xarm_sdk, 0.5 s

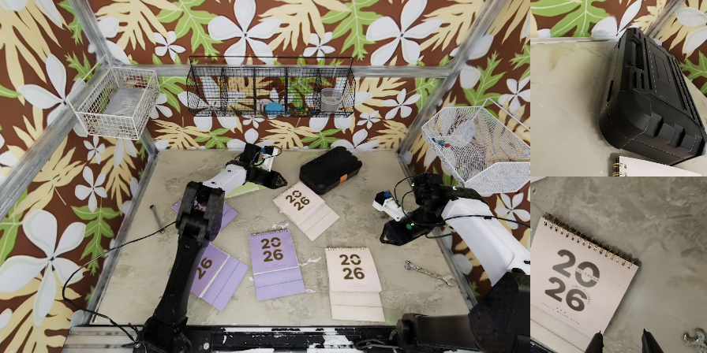R 253 -301 131, 8 24 -97, 43 -88 -19, 29. L 529 -8 42, 17 -79 -59, -65 -54 53, 34. Camera -45 62 795, 63 0 -78, 0 -100 0
right.set_servo_cartesian([252.6, -301.0, 130.7, -169.0, -10.1, 23.8])
right.set_gripper_position(251)
left.set_servo_cartesian([529.1, -7.6, 41.8, 138.1, -37.4, -21.9])
left.set_gripper_position(298)

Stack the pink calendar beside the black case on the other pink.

right.set_servo_cartesian([276.0, -363.2, 162.0, -180.6, -28.6, -11.8])
right.set_gripper_position(256)
left.set_servo_cartesian([528.0, -6.9, 39.7, 138.3, -37.0, -22.0])
left.set_gripper_position(301)
